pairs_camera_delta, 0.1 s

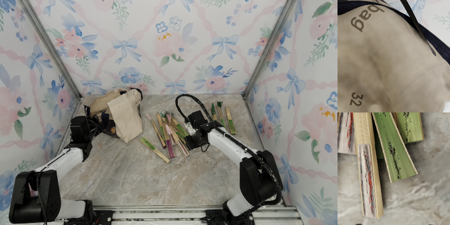R 123 155 895, -14 36 92, 91 -31 26, 54. L -374 24 894, -11 -52 85, -47 -72 -51, 7. Camera 889, 0 -63 -78

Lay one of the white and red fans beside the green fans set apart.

R: position x=-9 y=+5 z=-14 rotation rx=+0.0 ry=+0.3 rz=-0.2 grip=+1 | L: position x=+0 y=+0 z=+0 rotation rx=+0.1 ry=+0.0 rz=+0.0 grip=-7
